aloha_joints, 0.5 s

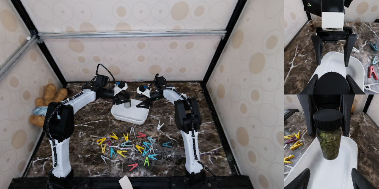R joints 14 133 104 -37 -64 -63, 453 -37 129, -4 92 -39, 100 4 -1, 72. L joints -17 121 94 -23 57 46, 449 24 175, 10 -90 -42, -99 -10 -2, 45. Camera -123 -63 883, 64 0 -77, -1 -100 0
[-0.300, 2.119, 1.644, -0.394, 0.989, 0.805, 0.48, 0.245, 2.314, 1.819, -0.647, -1.122, -1.099, 0.77]

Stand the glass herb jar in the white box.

[-0.180, 2.226, 1.635, -0.468, 1.067, 1.015, 0.00, 0.126, 2.236, 1.789, -0.673, -0.955, -1.049, 0.78]
